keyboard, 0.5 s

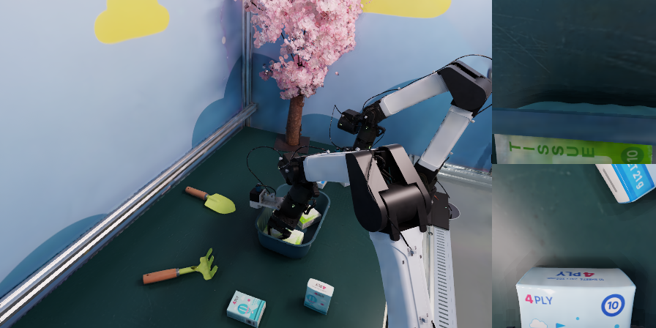R 368 629 869, -20 97 -10, -39 1 92, 66. L 86 629 600, -35 94 4, 41 12 90, 66. Camera 651, 0 56 83, 100 0 0

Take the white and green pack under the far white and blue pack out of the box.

R> a2 r84 s3 e3 z3 L> d2 r14 s3 l1 x4
